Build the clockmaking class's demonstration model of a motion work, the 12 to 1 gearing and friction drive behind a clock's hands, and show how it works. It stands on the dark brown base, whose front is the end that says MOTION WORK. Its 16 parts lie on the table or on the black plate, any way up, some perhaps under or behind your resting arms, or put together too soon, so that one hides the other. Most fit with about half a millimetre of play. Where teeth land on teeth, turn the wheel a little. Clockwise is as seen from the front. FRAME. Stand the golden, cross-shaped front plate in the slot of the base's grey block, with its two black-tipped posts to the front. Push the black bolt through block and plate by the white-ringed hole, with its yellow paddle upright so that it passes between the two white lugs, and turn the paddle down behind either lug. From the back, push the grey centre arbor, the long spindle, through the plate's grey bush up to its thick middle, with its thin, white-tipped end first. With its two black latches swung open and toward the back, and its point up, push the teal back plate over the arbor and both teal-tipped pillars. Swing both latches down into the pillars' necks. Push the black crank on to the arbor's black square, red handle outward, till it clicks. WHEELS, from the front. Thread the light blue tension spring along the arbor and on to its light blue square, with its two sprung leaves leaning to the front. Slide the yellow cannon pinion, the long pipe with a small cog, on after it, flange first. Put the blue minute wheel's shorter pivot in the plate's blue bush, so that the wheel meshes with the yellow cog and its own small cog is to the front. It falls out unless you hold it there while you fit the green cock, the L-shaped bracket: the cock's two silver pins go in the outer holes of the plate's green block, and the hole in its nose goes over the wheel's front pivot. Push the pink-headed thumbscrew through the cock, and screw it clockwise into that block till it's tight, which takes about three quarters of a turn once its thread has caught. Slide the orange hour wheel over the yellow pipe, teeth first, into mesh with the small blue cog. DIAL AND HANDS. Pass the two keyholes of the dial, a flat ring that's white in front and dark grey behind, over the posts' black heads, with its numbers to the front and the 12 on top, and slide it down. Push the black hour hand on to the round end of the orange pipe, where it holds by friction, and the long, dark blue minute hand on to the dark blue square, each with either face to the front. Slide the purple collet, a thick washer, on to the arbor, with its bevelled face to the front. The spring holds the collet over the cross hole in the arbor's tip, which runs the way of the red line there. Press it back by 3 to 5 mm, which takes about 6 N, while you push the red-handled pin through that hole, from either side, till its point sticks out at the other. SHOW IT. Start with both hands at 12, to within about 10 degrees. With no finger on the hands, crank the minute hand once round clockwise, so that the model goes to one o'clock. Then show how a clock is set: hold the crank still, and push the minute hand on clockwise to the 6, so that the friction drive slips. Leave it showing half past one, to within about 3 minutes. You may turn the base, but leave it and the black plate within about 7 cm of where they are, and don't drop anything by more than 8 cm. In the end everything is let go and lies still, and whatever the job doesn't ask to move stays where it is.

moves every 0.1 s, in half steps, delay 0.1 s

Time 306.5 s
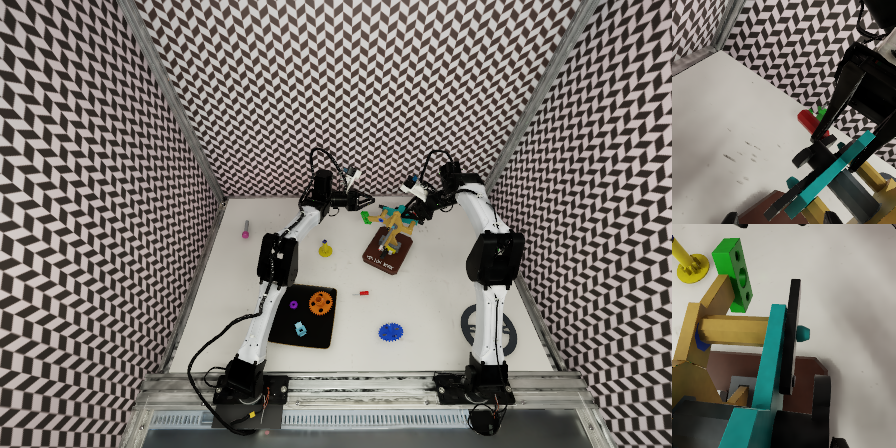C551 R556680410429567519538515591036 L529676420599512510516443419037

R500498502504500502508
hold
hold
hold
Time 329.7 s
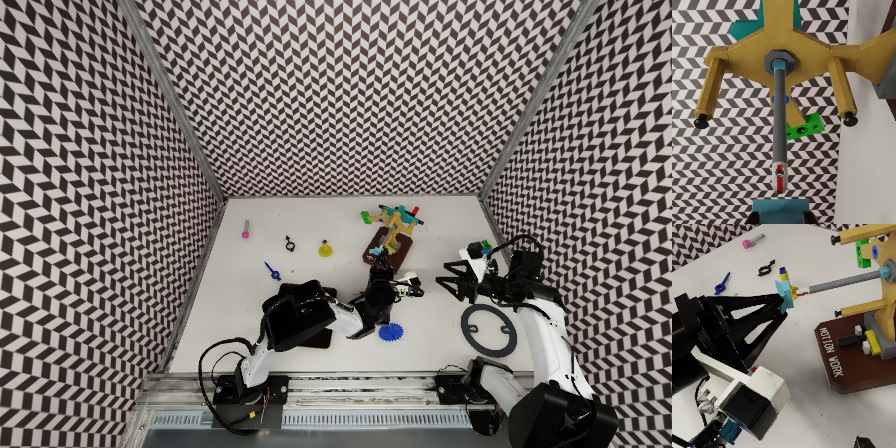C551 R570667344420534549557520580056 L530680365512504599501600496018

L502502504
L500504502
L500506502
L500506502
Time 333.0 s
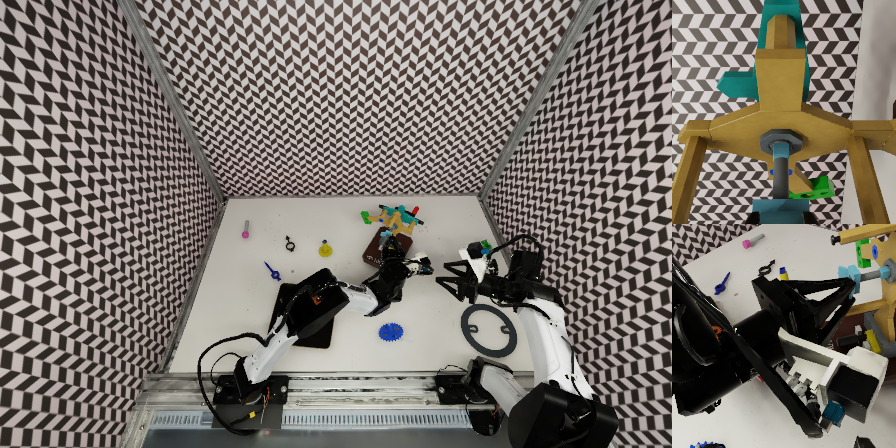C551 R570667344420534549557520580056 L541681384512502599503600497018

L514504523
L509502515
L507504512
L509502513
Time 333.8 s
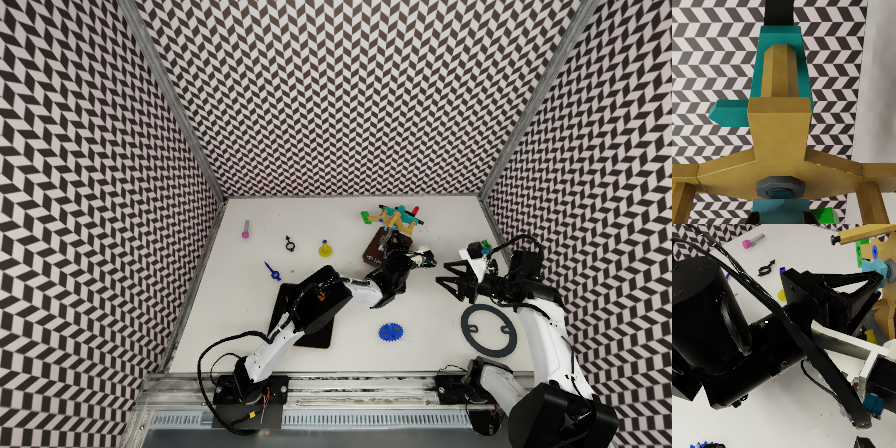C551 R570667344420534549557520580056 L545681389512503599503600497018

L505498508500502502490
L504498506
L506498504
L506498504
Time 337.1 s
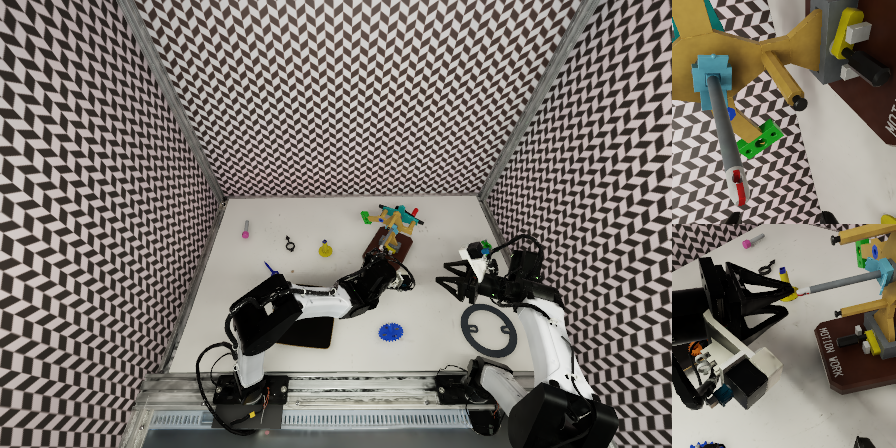C551 R570667344420534549557520580056 L523683373518536592482593467034

L455476539491480459500
L464474531493484464500
L459466539495482460500
L459460543499480454500
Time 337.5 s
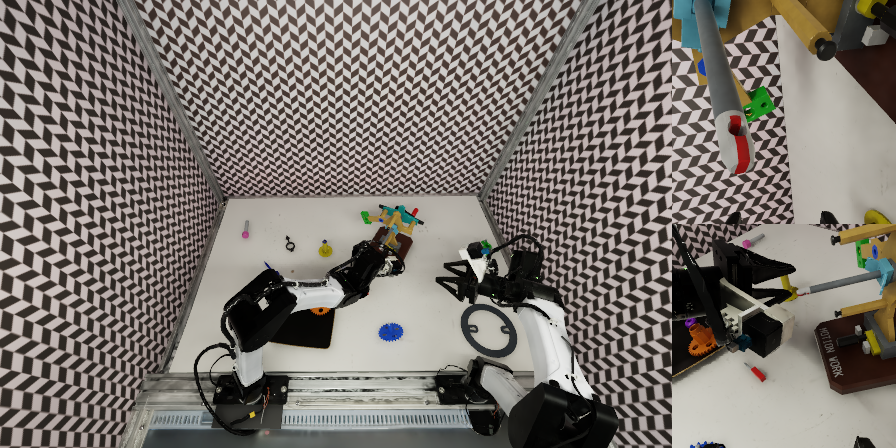C551 R570667344420534549557520580056 L516684379514538592498593462034

L470460534499484462500
L463452543503482458500
L463444549505482452500
L473442540507484457500
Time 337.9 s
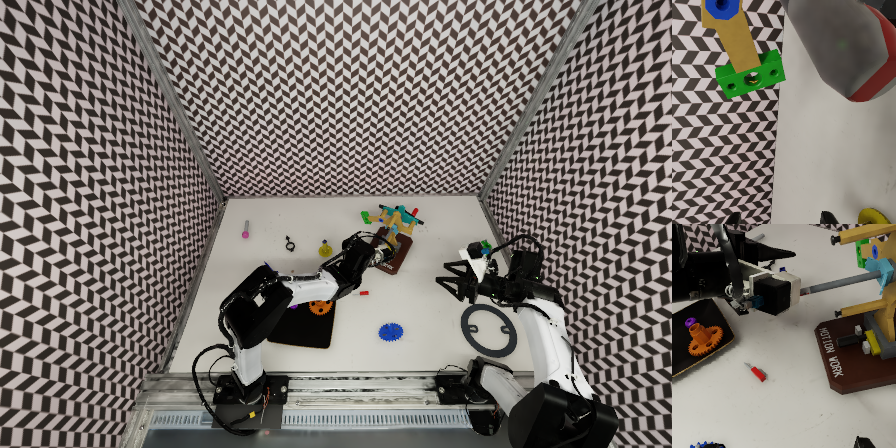C551 R570667344420534549557520580056 L509684385511539592515590460034

L467434548509482453500
L467428550512480449500
L475432542513484453500
L461432549513482451500
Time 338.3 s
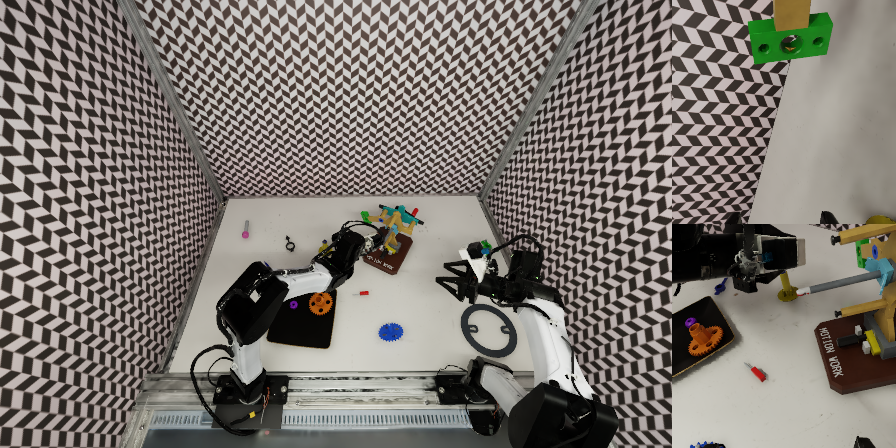C551 R570667344420534549557520580056 L503682391507537592531587462034

L457434549512482449500
L467436542513486455500
L459434545513484451500
L455436545512486449500
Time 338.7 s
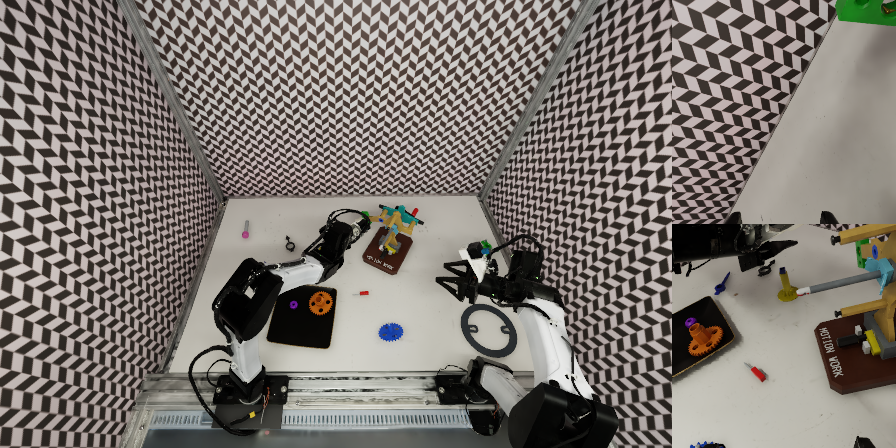C551 R570667344420534549557520580056 L494680398503535593549581468034

L463440539511488453500
L455442539509488451500
L453446537506490445500
L464450529507494453500
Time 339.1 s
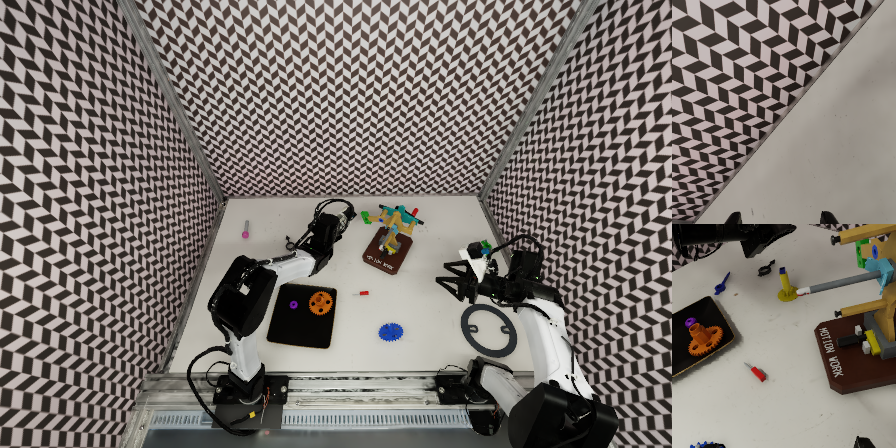C551 R570667344420534549557520580056 L485679405502535594567569473034

L461464519497496454500
L467474510490502451500
L477494492479510453500
L484510477471514456500
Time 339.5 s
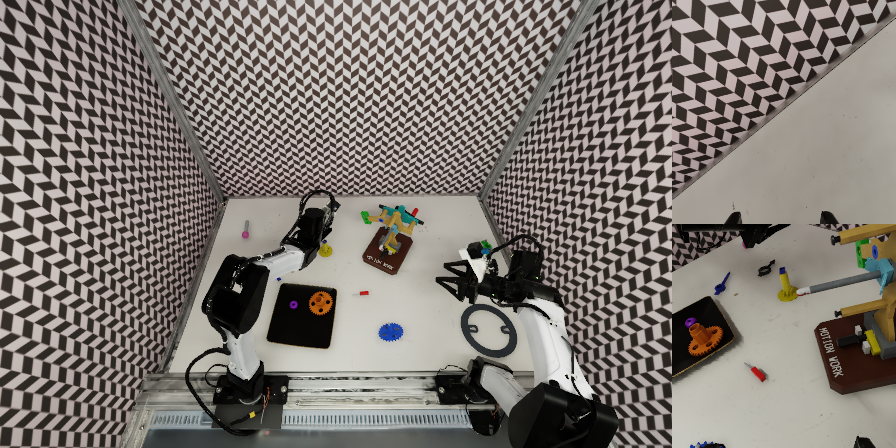C551 R570667344420534549557520580056 L476681408506540591580552472034

L507526453463522462500
L522542436458526467500
L525550422452526469500
L522554416452524471500
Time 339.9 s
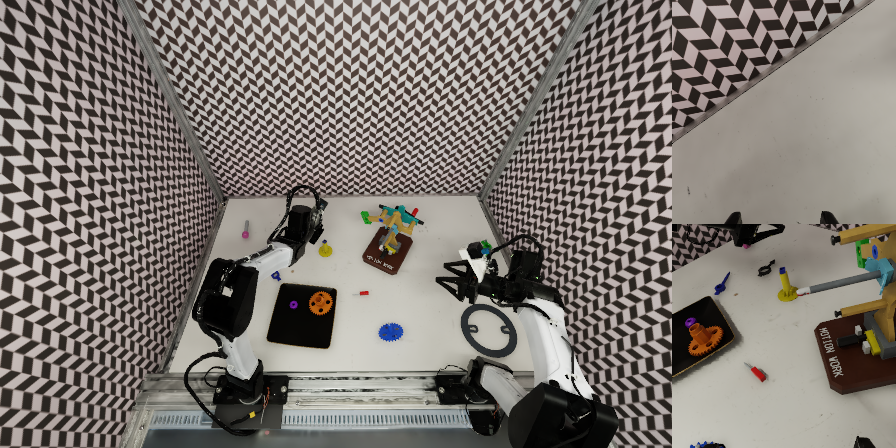C551 R570667344420534549557520580056 L476686402521554582584533456034

L515534435464518476500
L514526437466514478500
L514518443471512480500
L512514443473512480500
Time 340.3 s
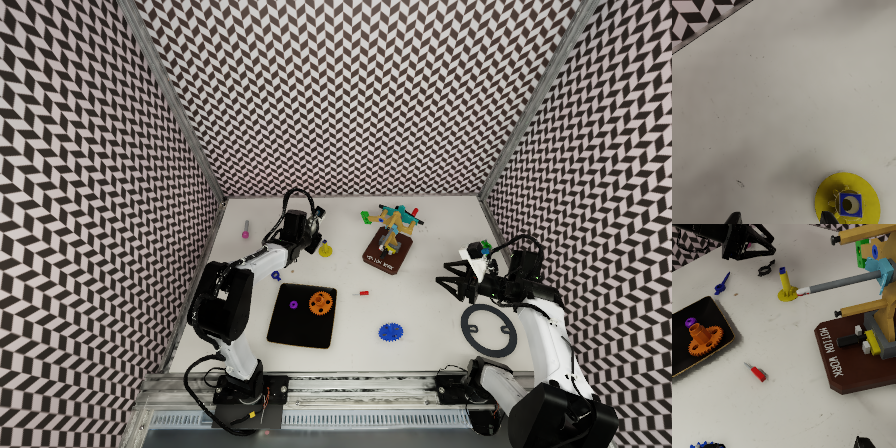C551 R570667344420534549557520580056 L477693394533565569583516446034

L508510449477510484500
L509510461481506485500
L514508473485506489500
L515508479489504491500
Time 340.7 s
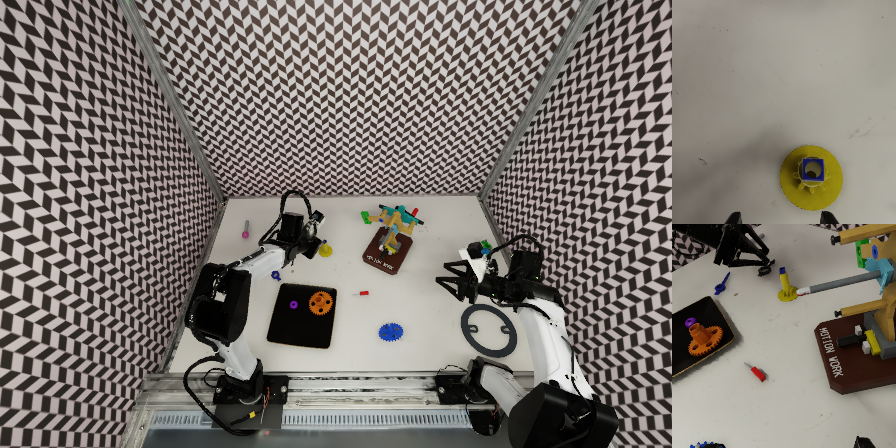C551 R570667344420534549557520580056 L478696390539569561581505442034

L513510483489504491500
L513516485489502493500
L513520485487502493500
L511524487488502495500
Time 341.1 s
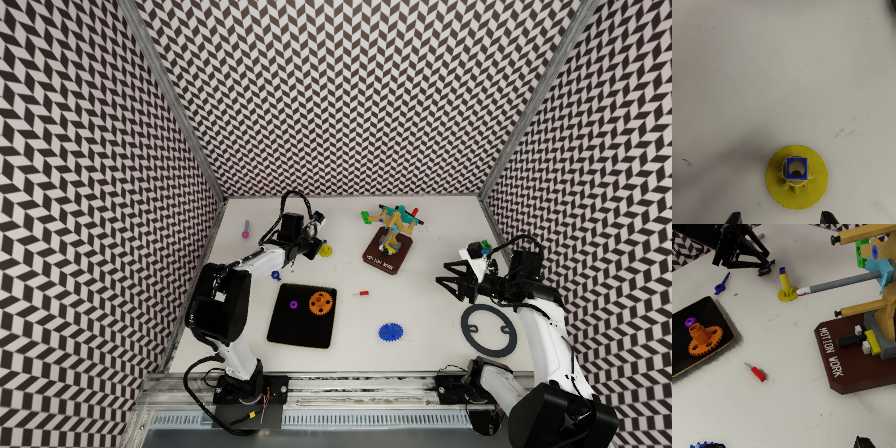C551 R570667344420534549557520580056 L480696389542569559581502441034

L509520487490502495500
L507512489492502497500
L507506489494502496500
L505506492
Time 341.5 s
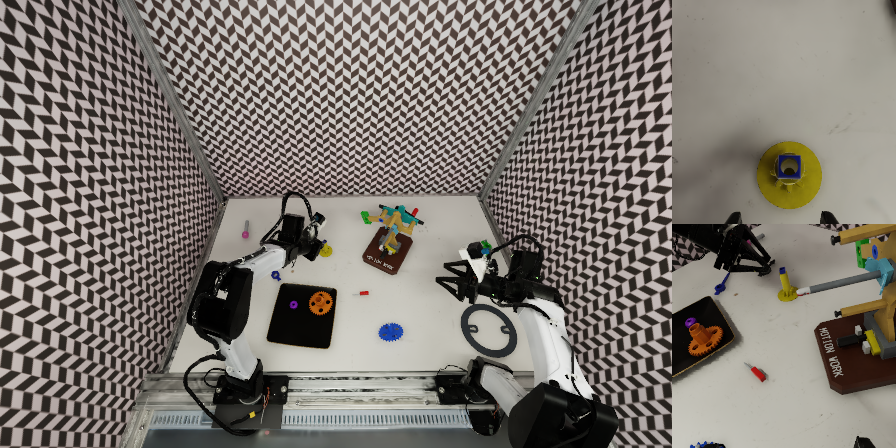C551 R570667344420534549557520580056 L480698388543570557581499441034

L505506492
L505506492
L503506492
L504504494
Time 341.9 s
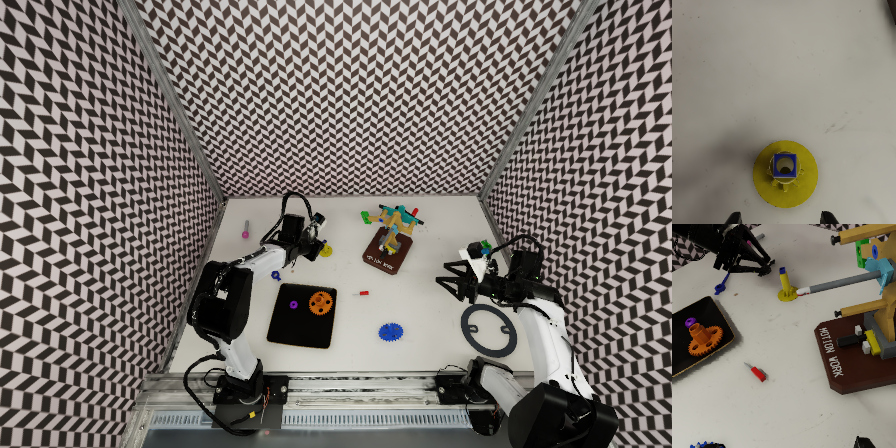C551 R570667344420534549557520580056 L481698388543570556580498441034

L502504496
hold
hold
hold
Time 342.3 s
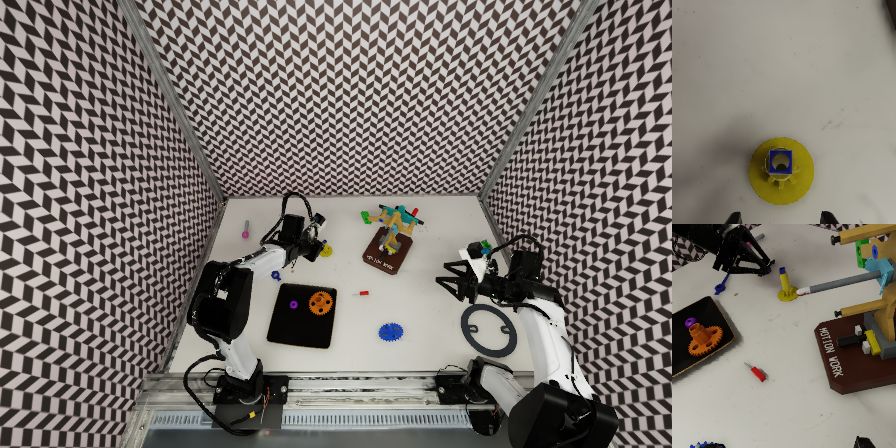C551 R570667344420534549557520580056 L481698387544571555580497440034

L509510509
L516518521504500500500
L514514521
L516504531508498499500
L518490535512498499500
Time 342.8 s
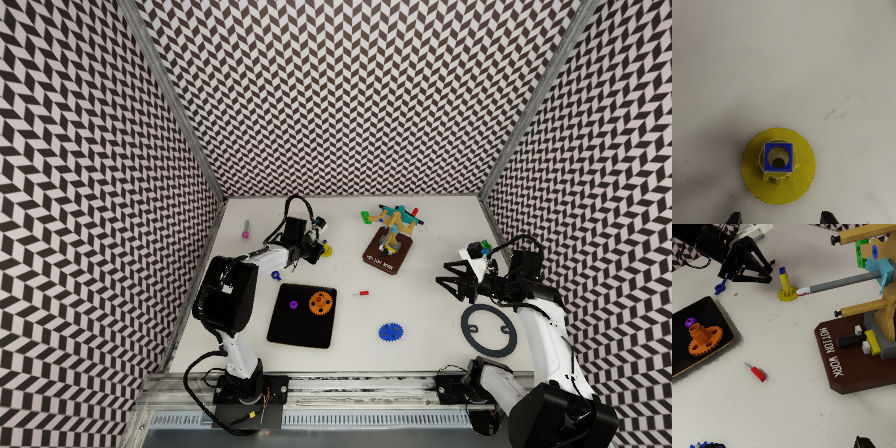C551 R570667344420534549557520580056 L481704387543573552580495441034

L519490539512498499500
L515486535514498499500
L510484533514498499500
L510482531512498499500
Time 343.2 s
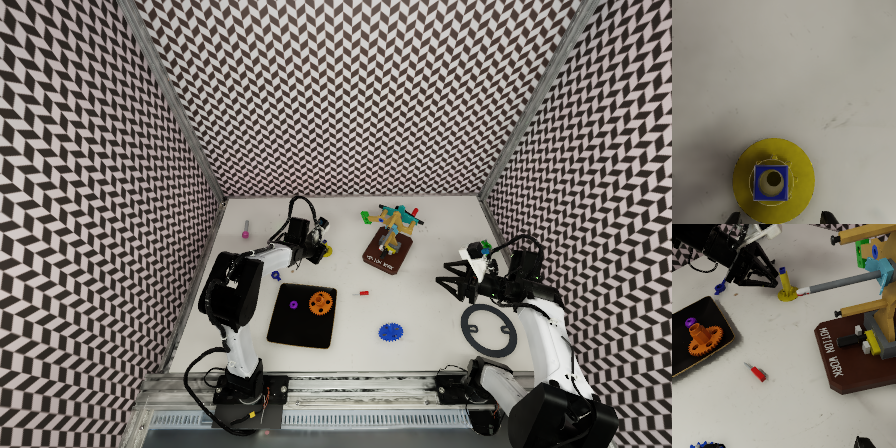C551 R570667344420534549557520580056 L483707389544573552580495440034

L512486531512498499500
L514488531510498499500
L514490531510500499500
L512486529512498499500
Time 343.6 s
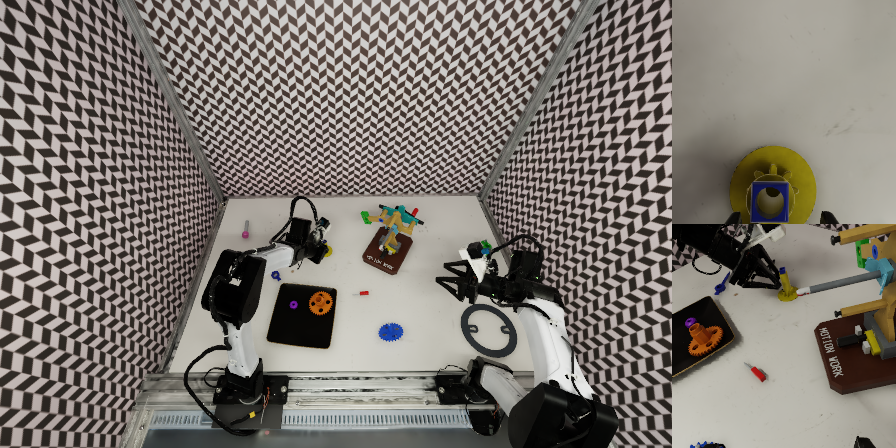C551 R570667344420534549557520580056 L484709390544574552580494440034

L508480528512498499500
L506476524512498499500
L506478524512498499500
L506476524512498499500
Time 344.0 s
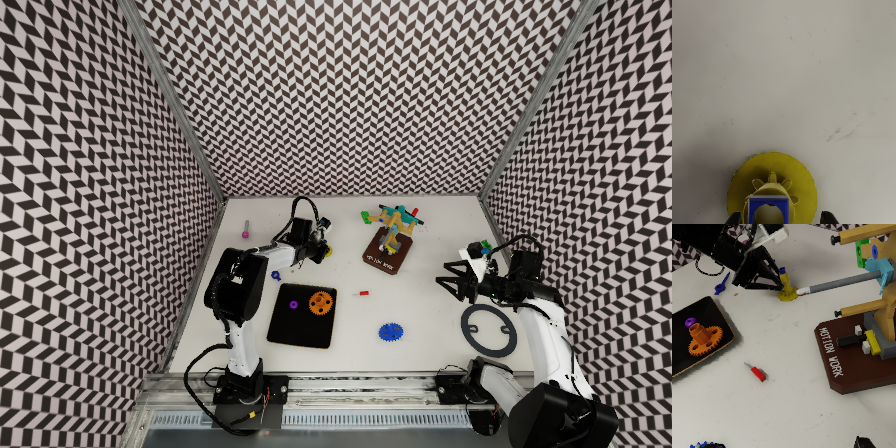C551 R570667344420534549557520580056 L485709391544574552580494440034

L506478524512498499500
L505480520510498499500
L503486514506500500500
L500494506
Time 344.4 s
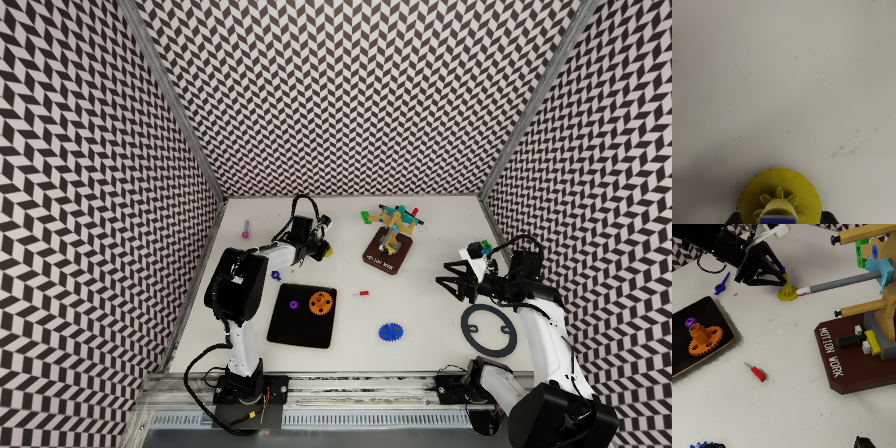C551 R570667344420534549557520580056 L486707393544571555580497441034

hold
hold
L498504498
L498504498
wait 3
L500500498500500502465
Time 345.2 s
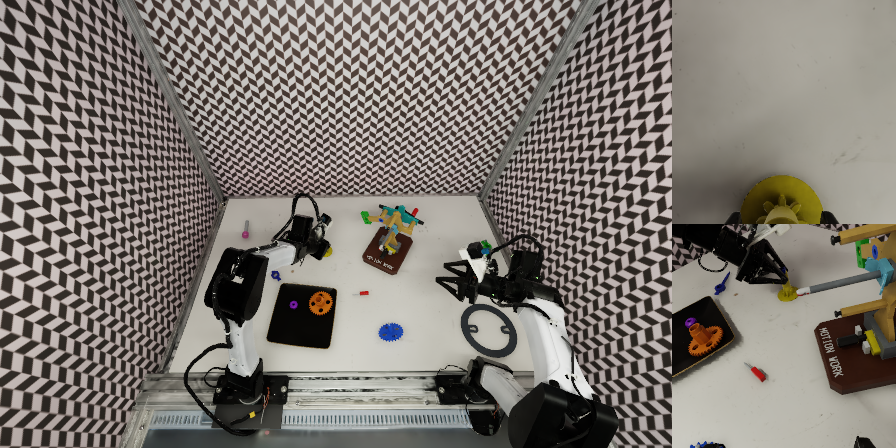C551 R570667344420534549557520580056 L486707394544571556580497441034

L500500498500500502465
L500500498500500502484
L498500498500500500484
L500500498500500500484
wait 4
R493518515505498488500 L500478498
R486534527508496473500 L500454500
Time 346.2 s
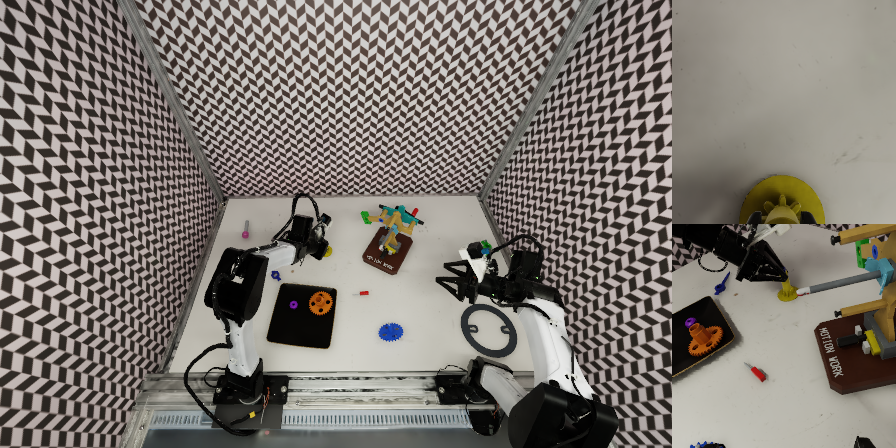C551 R570667344420535549557519580056 L486707394544571556580497441017

R479548540513494463500 L512438493510510501490
R475558548515496459500 L525424486520522503490
R478556556519502457500 L539428479532534502490
R476550562525506456500 L546444473536540501490
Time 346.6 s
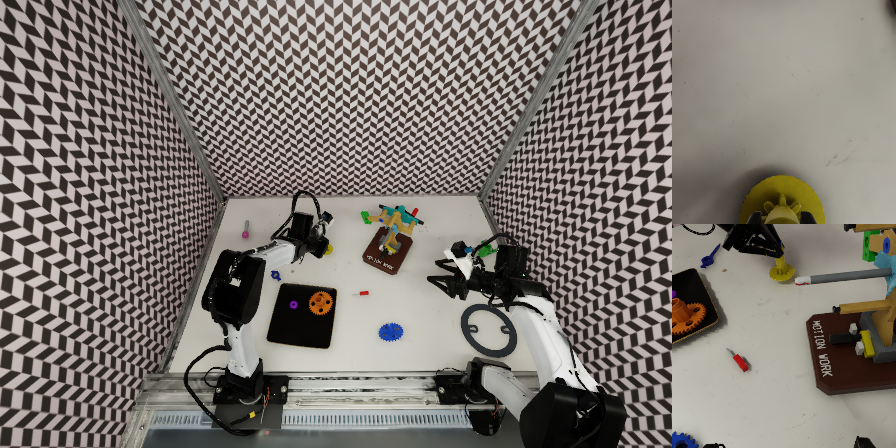C551 R564673349424546547554503584056 L488700393546568557576502435017

R475536566531510460500 L546466465538544503490
R471528570535512461500 L546474465540544503490
R465516571540516467500 L548464467546546501490
R461504571544518471500 L550452470550546498490
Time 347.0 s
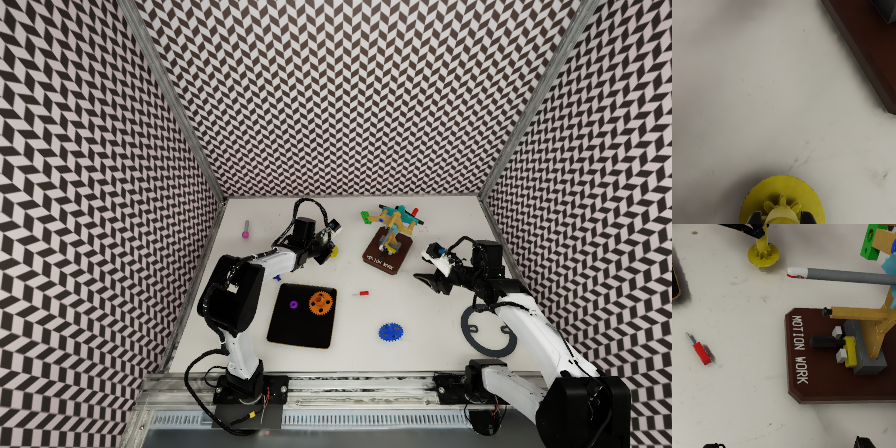C551 R557678356433553552551481584056 L493701387555563555562514423017

R478498556533518482500 L548444469554544498490
R497492542523516490500 L548442465556544498490
R510492529516514495500 L545442461556544498490
R507496518510510497500 L543444459556542498490
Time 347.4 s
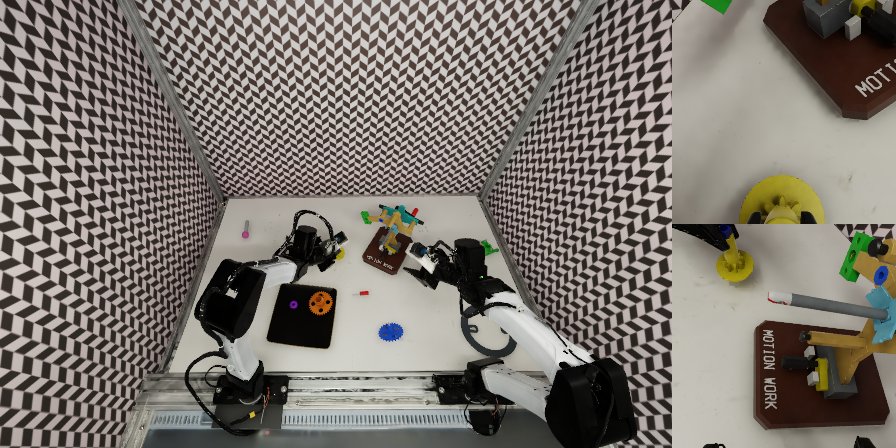C551 R554677362440551562552467579056 L498699382565554554544532416017

R503500510506506500500 L539444455558542498490
R500502506 L537444451558542498490
R498502504 L535442449558540496490
L534440447560540496490
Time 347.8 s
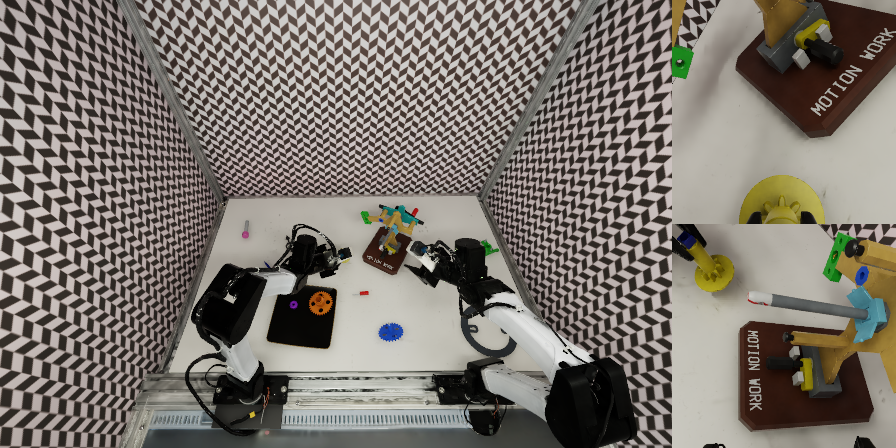C551 R555677363442550564554464576056 L503697375574544552528551418017

L532440444560538496490
L530440444560538496490
L528440444562536496490
L528442444562536496490
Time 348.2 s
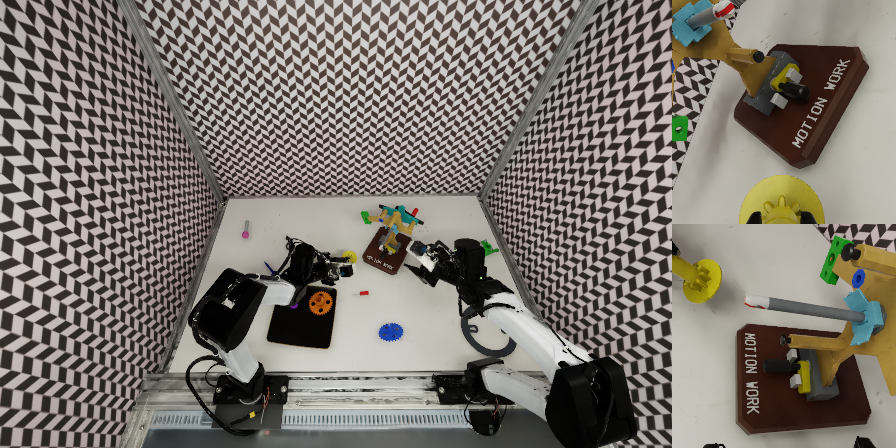C551 R554677363442549565554464576056 L507693368582533548514569429017

L526444442562534496490
L526444442562534496490
L524444446562534494490
L527444450564532493490
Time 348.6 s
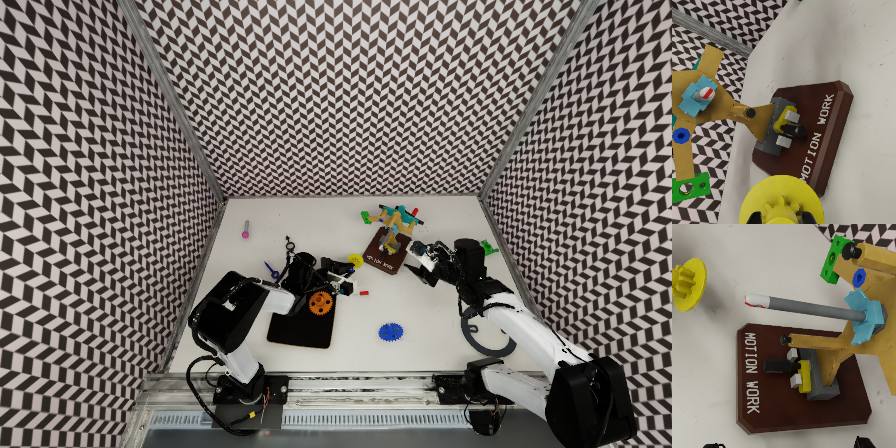C551 R554677363442549565554464576056 L510689361588522541503585447017

L531446460564530493490
L536456465562530496490
L538468475558528496490
L541472485556528496490
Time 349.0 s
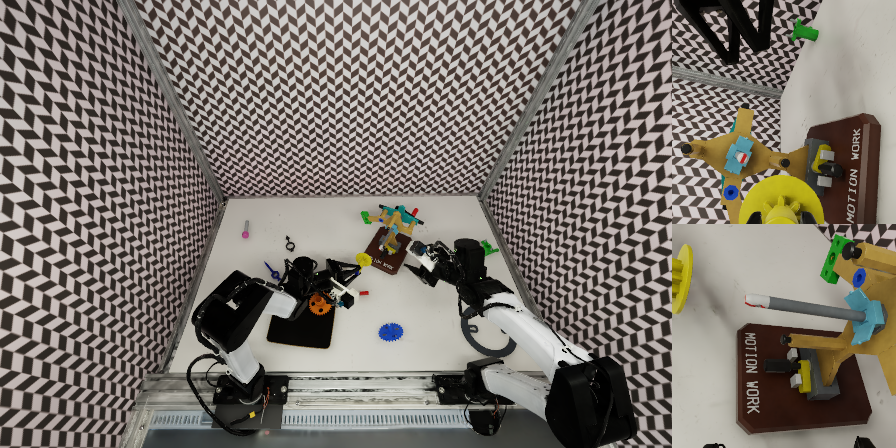C551 R554677363442549565554464576056 L515684356594511533498596472017

L533470492544520495490
L526468502534514494490
L521474507522510494490
L521482513514508495490
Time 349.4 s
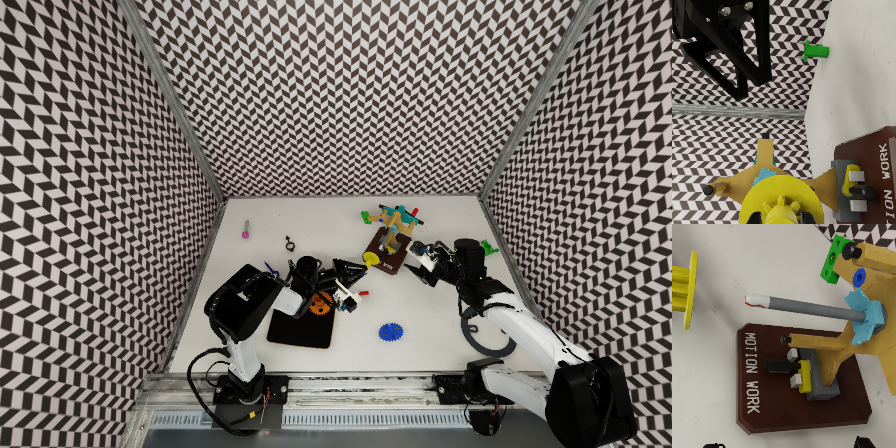C551 R554677363442549565554464576056 L519682357596506528497599488017

L519488513510506497490
L515490511508506497490
L515492509506506498490
L515494509506506498490
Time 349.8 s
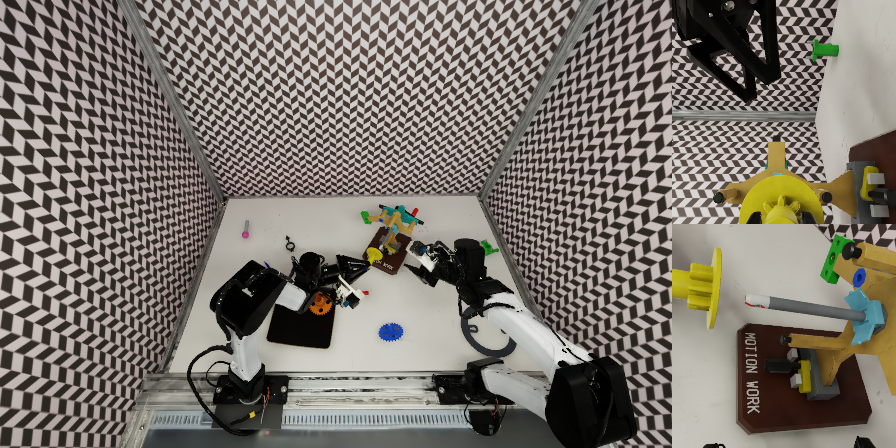C551 R554677363442549565554464576056 L522681359596504527498600493017

L513494507504506498490
L510494503
L506494500
L506496498
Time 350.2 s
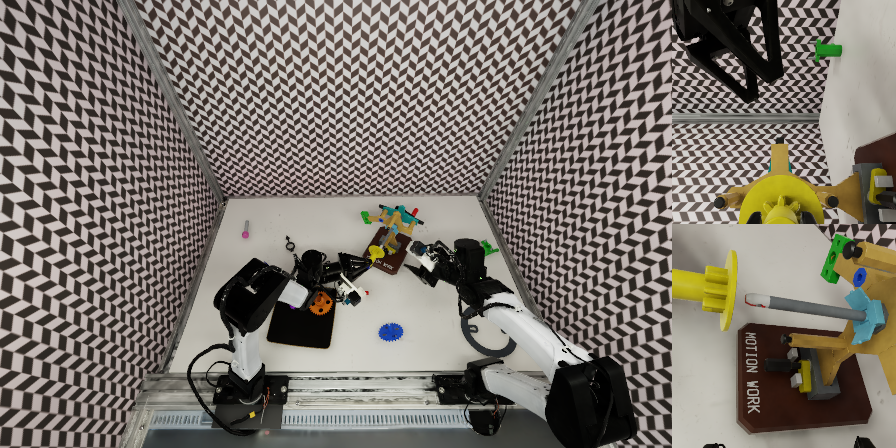C551 R554677363442549565554464576056 L523680361597503526498600495017

L504498498
L504498498
L504496500
L502494500
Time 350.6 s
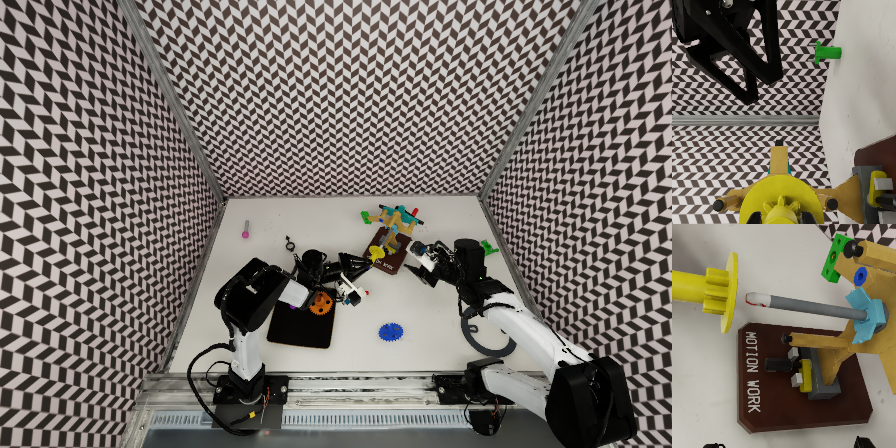C551 R554677363442549565554464576056 L524681361597503525498600495017

L502496500
hold
hold
hold
